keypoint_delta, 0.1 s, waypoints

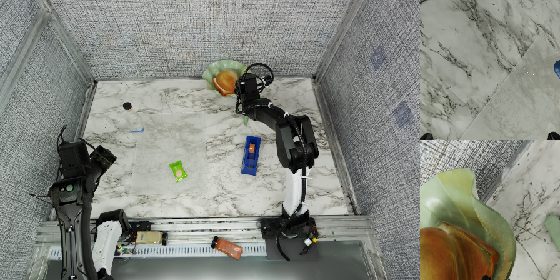R 147 839 735, 1 55 84, 60 67 -44, 7. L -376 758 352, -17 74 65, 67 -40 63, 82. Camera 965, -1 87 50, 100 1 0

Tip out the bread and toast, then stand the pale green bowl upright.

R500506500504510493496499499 L500500500502498503497501497
